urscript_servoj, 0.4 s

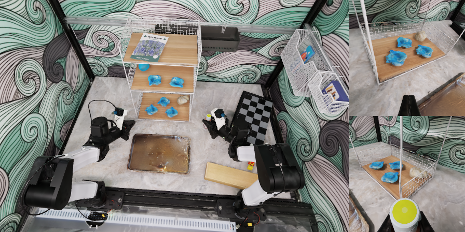R joints 8 92 26 51 -34 -10, 371 -154 133, 71 67 -22, 69 -72 2, 28. L joints -2 74 19 30 30 2, 334 205 124, 77 -54 -36, -51 -84 17, 0. Camera -132 -21 894, 56 3 -83, 6 -100 1
servoj([0.1358, 1.6106, 0.4529, 0.8834, -0.5956, -0.1690]) # right
rq_move(178) # right
servoj([-0.0384, 1.2948, 0.3387, 0.5260, 0.5211, 0.0431]) # left
rq_move(255) # left

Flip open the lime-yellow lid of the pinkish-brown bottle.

servoj([0.1154, 1.5249, 0.4449, 0.6707, -0.8855, -0.3076]) # right
rq_move(255) # right
servoj([-0.1360, 1.1855, 0.3608, 0.3661, 0.6932, 0.1100]) # left
